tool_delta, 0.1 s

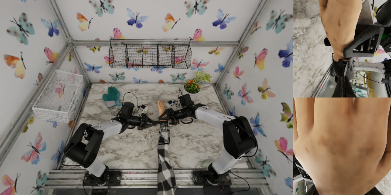R 110 744 421, -85 53 -3, 53 85 2, 61. L 49 720 381, 97 26 -2, 26 -97 -2, 2. Camera 881, 1 78 63, 100 -1 0

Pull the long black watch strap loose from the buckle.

R502506497499501502460 L502506486519502494498
